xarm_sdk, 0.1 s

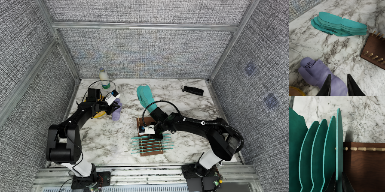R 205 -30 57, -3 49 -87, 100 5 0, 9. L 396 164 136, 42 -66 -62, -84 -55 2, 25. Camera -123 50 896, 61 -7 -79, -8 -100 3
right.set_servo_cartesian([204.8, -29.6, 57.4, -179.8, -29.5, 92.8])
right.set_gripper_position(87)
left.set_servo_cartesian([395.8, 164.2, 135.7, 178.6, -51.5, -55.7])
left.set_gripper_position(234)

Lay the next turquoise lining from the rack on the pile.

right.set_servo_cartesian([209.2, -26.0, 55.9, -179.8, -30.0, 92.8])
right.set_gripper_position(0)
left.set_servo_cartesian([395.8, 164.2, 135.8, 178.6, -51.6, -55.7])
left.set_gripper_position(235)
